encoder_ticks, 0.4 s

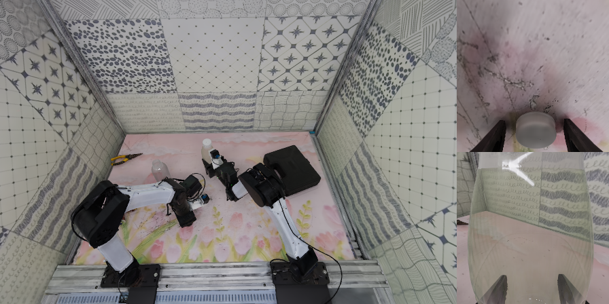R joints 35 140 70 67 1 -1, 494 43 75, 82 57 -5, 57 -82 1, 51. L joints -40 99 52 -42 -2 21, 217 133 13, 0 0 -100, -86 -50 0, 59. Camera -129 -58 879, 63 0 -77, -1 -100 -1
2444,3639,2845,2814,2055,2040,51,1596,3173,2644,1567,2029,2287,59

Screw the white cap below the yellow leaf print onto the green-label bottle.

2443,3640,2842,2815,2054,2040,86,1593,3171,2639,1570,2029,2284,48
